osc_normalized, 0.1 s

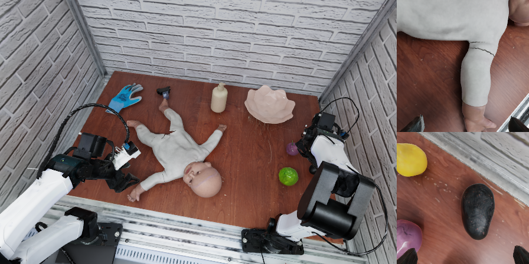R 286 -489 108, 21 -47 -86, -89 -46 3, 83. L 183 187 118, 28 -51 -81, -77 -62 13, 73. Camera -118 -47 846, 56 1 -83, 4 -100 2

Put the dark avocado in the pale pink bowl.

[-0.010, -0.020, -0.007, -0.007, -0.005, -0.007, -0.87, -0.015, -0.001, 0.000, -0.004, -0.010, -0.021, -0.62]
